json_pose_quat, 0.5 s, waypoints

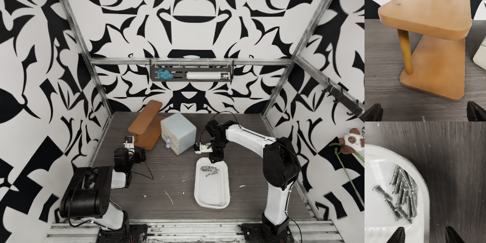R 327 -111 75, 1 8 -100, 99 -12 0, 41. L 381 313 85, 92 -3 -38, -3 -100 1, 88. Camera -120 75 820, 69 -2 -72, -1 -100 2
{"right": {"position": [0.327, -0.111, 0.075], "rotation": [0.024, -0.749, -0.661, -0.030], "gripper": 0.041}, "left": {"position": [0.381, 0.313, 0.085], "rotation": [0.013, 0.831, -0.009, 0.555], "gripper": 0.088}}

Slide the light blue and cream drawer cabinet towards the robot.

{"right": {"position": [0.328, -0.109, 0.063], "rotation": [0.016, -0.754, -0.655, -0.045], "gripper": 0.040}}
